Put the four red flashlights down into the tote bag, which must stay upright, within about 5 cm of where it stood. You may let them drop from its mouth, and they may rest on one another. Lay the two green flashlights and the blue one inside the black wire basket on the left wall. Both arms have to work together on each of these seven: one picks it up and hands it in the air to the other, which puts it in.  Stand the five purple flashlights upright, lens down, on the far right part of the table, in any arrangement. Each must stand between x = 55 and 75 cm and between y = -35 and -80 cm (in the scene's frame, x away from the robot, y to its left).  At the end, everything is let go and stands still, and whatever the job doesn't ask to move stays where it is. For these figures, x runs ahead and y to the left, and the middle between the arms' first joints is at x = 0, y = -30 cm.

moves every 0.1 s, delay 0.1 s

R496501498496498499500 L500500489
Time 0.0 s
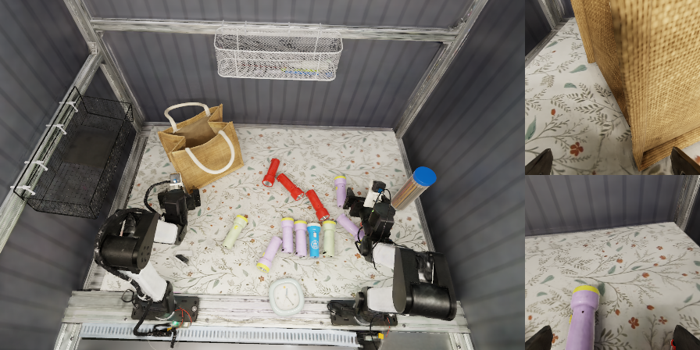C558 R583717367507530595599508490091 L417733377478544587598510520092

R493502497491496499500 L500500478
R489502495486494498500 L501498464
R485499496484492497500 L502490461502501499500
R484502496484492497500 L503487470504501499500
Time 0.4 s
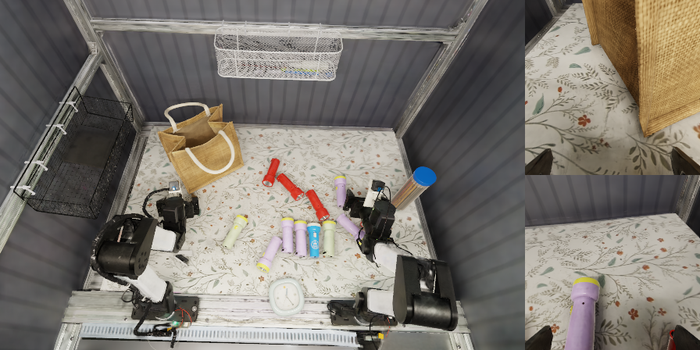C558 R582717366506537593599507491091 L416735368478547585598511519092

R482510492480491497500 L508484471502503496500
R481513488477490497500 L514486469498506493500
R485509490482491498500 L514490475497506494500
R484506490482491498495 L519492476493509491490
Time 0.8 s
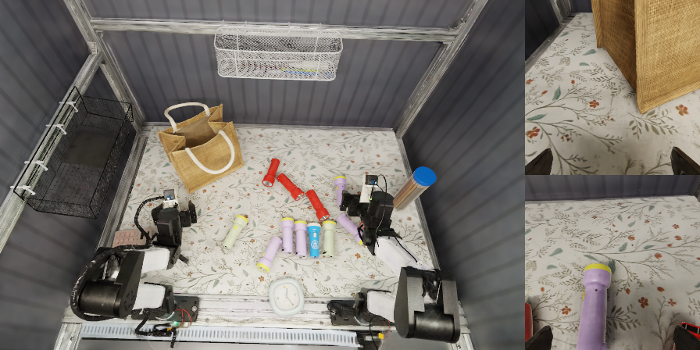C558 R578718365500552585600504497091 L417727359481543588598507517092

R483507488480490498495 L525499473487513489490
R484504490483491498500 L523499475488512489494
R483504490482491498494 L526493476488513488489
R482510487479490498494 L530493475485515486490
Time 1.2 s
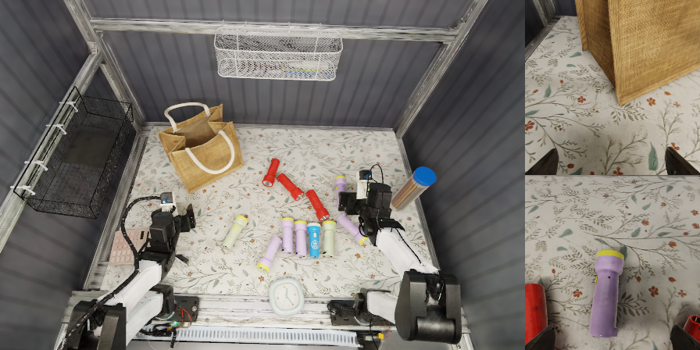C558 R574718364496564576600502504086 L422722353494546588600499508080

R484509488481491498500 L526495478486513488494
R485508487481491498494 L528487476488515486490
R484508485479491498494 L530488473487516485490
R485507487482492499500 L526490476488514487494
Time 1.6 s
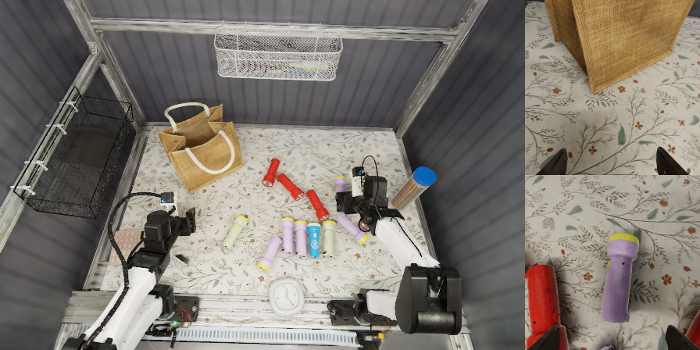C558 R570719362492576564599502510078 L429717347511554583599488495065

R484506487481491498500 L527484475489514486500
R484507484479491498500 L529481474489515485500
R485506486482492498500 L525482477491513487500
R485505485481491498500 L527480475491514486500
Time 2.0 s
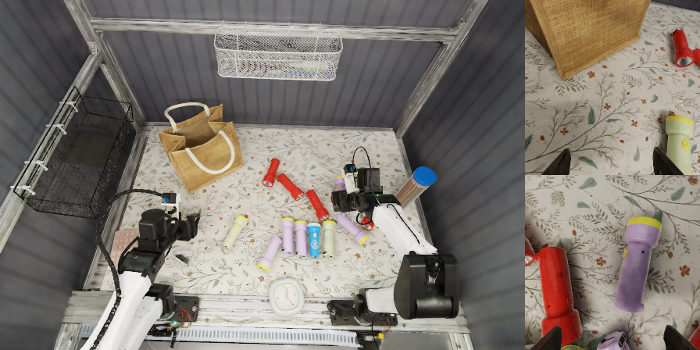C558 R566720361489586550598503517076 L436712341529559575596476483062

R485506482478491498500 L529478472490515485500
R487505485481492499500 L525479477492513487500
R487504484481492499500 L525476477492513486500
R487505481481492499500 L524478476492513486500
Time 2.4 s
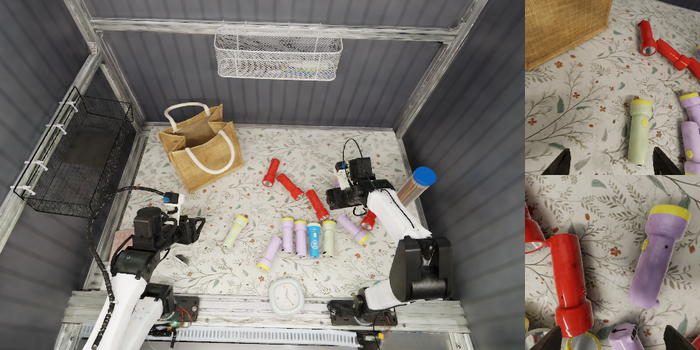C558 R562721360488593535597504523076 L443706335544560566589464473062

R486503483481492499500 L524478476492512487500
R489503485485493500500 L519483482494509489500
R490502483485494500500 L516485484495508491500
R490502483485494500500 L515486485495508491500
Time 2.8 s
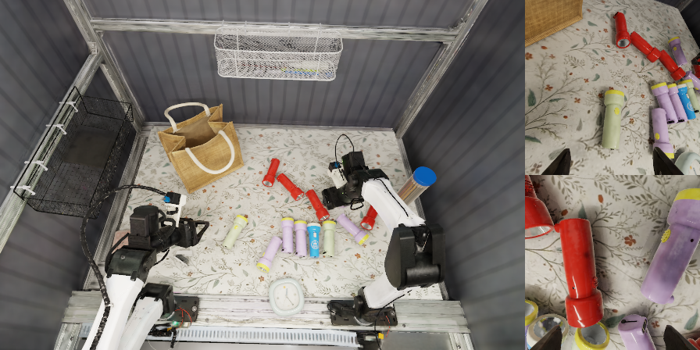C558 R559722358488597522596506528076 L448701330556560558583454468062

R489501486486494500500 L515484486496508492500
R490501486487494500500 L514484488497507492500
R492501486487495500500 L512486489497506493500
R493500486489496500500 L511488491498506494500
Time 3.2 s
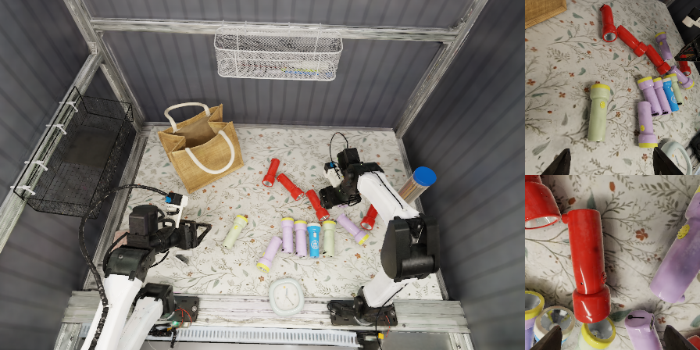C558 R557723358488598513595508531076 L451699327562558553578448466062

R491500487488495500500 L509490493499505496500
R490500485486494500500 L507491494499504497500
R489500486485494500500 L506492495500503497500
R492501485487495500500 L505491496500502497500
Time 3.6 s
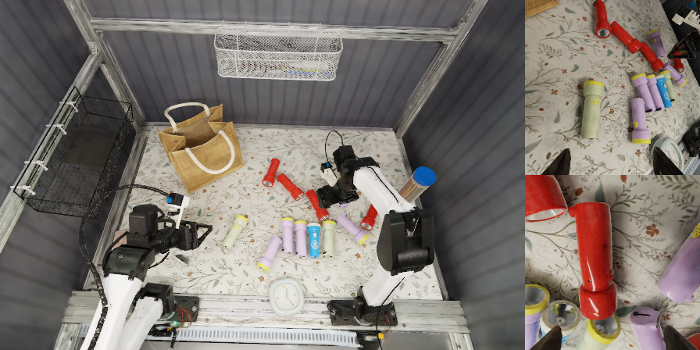C558 R555723357488599505594509534076 L452698326564558550576446465062

R495500485490497501500 L505492497500502497500
R497499485492498501500 L504492497
R497498488494498501500 L502495498
R497498489494498501500 L501498498
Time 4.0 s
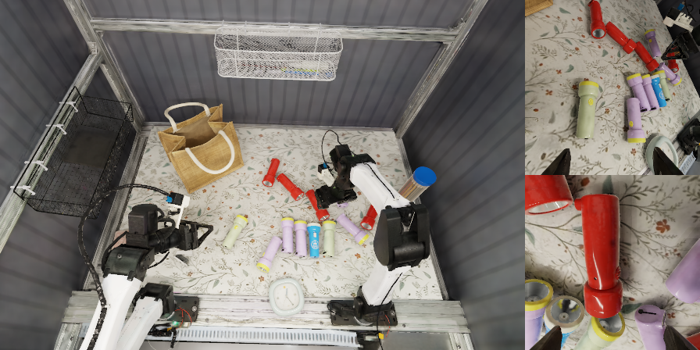C558 R554724356489599500593511535076 L453696325566557549575444464062

R497498490494498501500
R497499492495498501500
R498500494497499501500
R499501496
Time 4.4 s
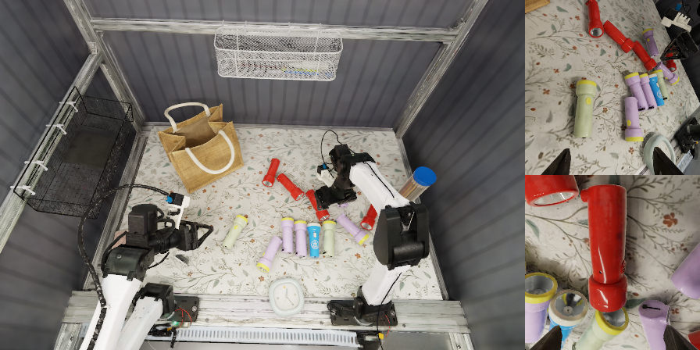C558 R553723354488599496593513536076 L453696325567557548574443464062

R499500498
hold
hold
hold
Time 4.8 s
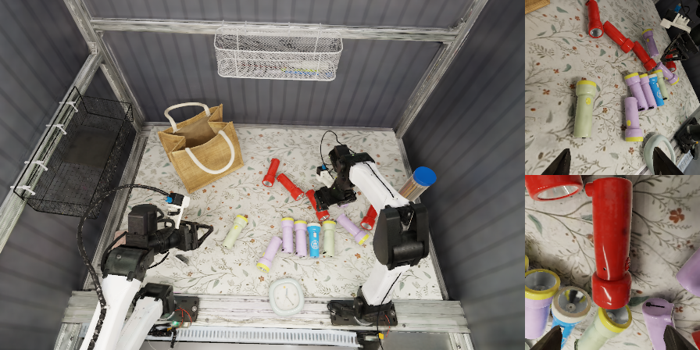C558 R553723354487599495592514536076 L453696325567556549574443464062

hold
R499509500
R498518499
R496531497
R495541497500500500500
R495540500
R495535504
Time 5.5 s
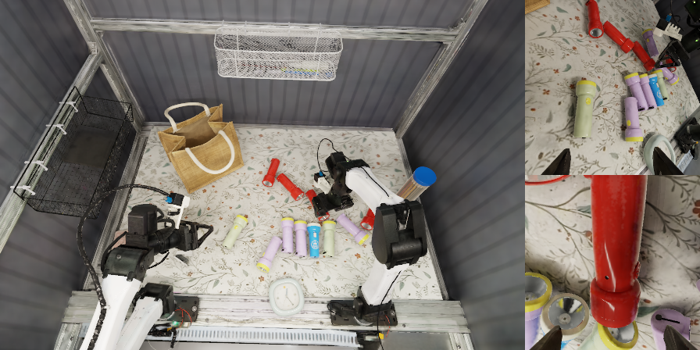C558 R552732351488599491592514537076 L453696325567556549574443464062

R495525507504501501500
R496518507504501501500
R497512506503501501476
R498508504502502500476
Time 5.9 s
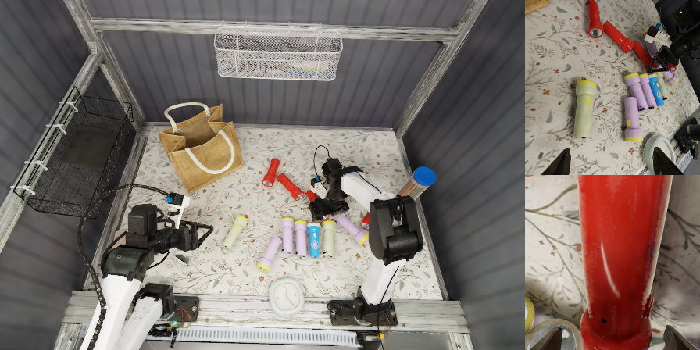C558 R551739351488599493591514538071 L453696325567556549574443464062

R499505502502502500487
R500505501
R500505500
R501504500
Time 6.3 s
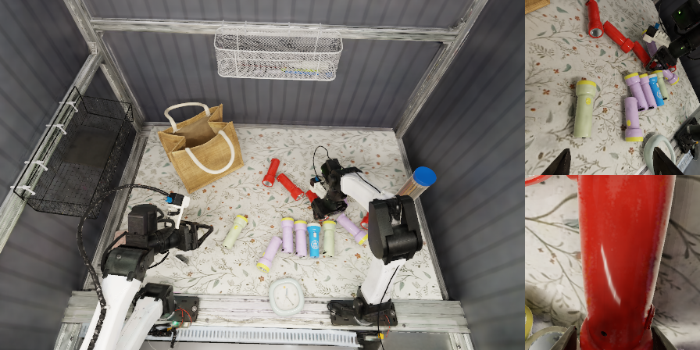C558 R550740352488599494591514538053 L453696325567556549574443464062

R501502500500501500460
R501501500500501500460
R500500501500501500460
R500500501500500500460
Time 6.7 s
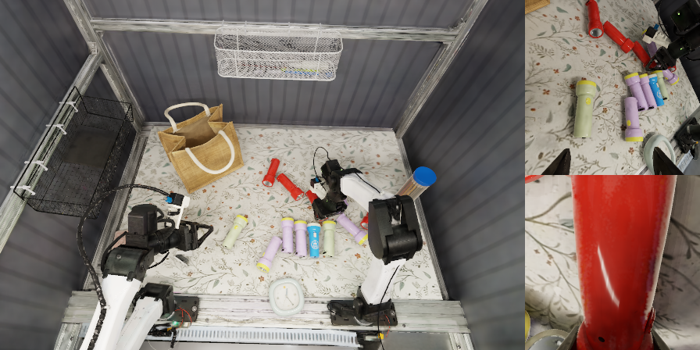C558 R550740352487599494592514537046 L453696325567556549574443464062

R501500500500500500460
R502491501
R503482501
R504468502
R505454503
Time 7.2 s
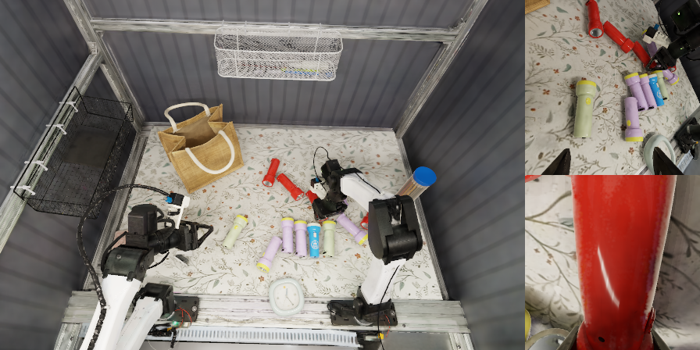C558 R550739351488599493592514537046 L453696325567556549574443464062

R505450505
R505444502502499502490
R505442498501499503490
R503446496500498503490
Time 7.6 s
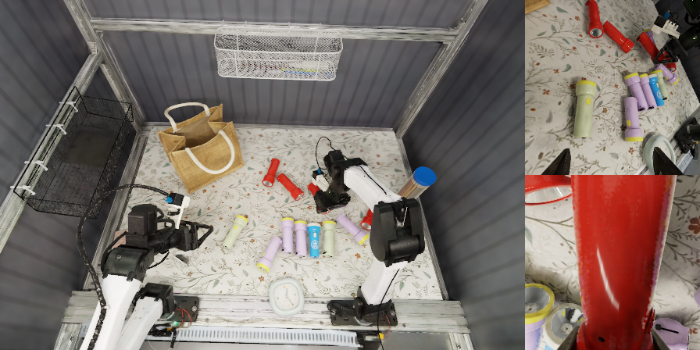C558 R551727354487599494592514536046 L453696325567556549574443464062

R493448491500497509490
R483450487500496514490
R484460486500497513490
R476462487501496516490 L507495505499502498500
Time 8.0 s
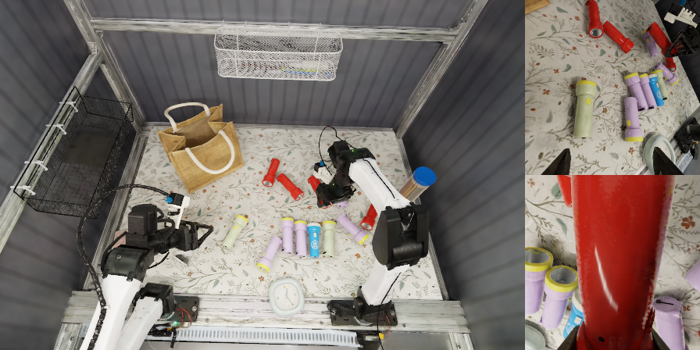C558 R548717353481598494591520537046 L453696325567556549574443464062

R468463487502496520490 L515490509497505495500
R470467489502496518490 L516488510497505495500
R465464489503495521490 L523481514497507492500
R462463488504495522490 L530475515496509488500
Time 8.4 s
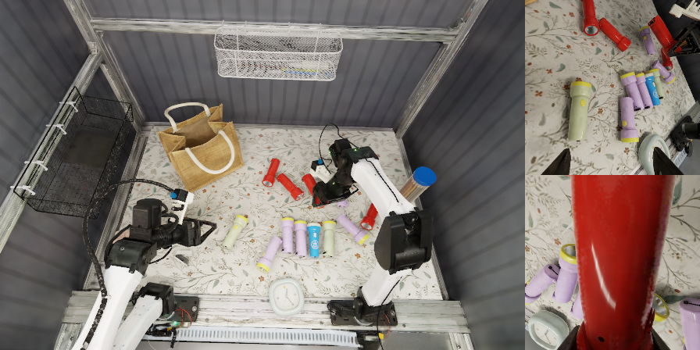C558 R542711351467594492586533538046 L456695327569557544572441464062

R465464489504495521490 L531473515496510488500
R463463489504495523490 L533472516496510486500
R461463489504496524490 L534471516495511485500
R464467490504497522490 L532472513496511486500
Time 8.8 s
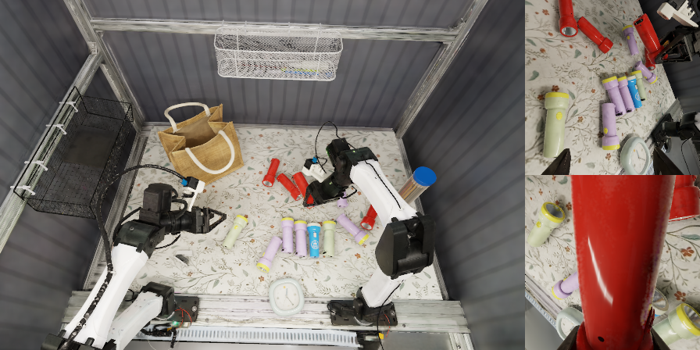C558 R532705348452587492578547541046 L465690332577554534564432463062

R462466488504496524490 L534470514495511485500
R460464488504496525490 L535469514495512485500
R464466490504497523490 L532472512495511486500
R461463490504497525490 L531471515495512486500
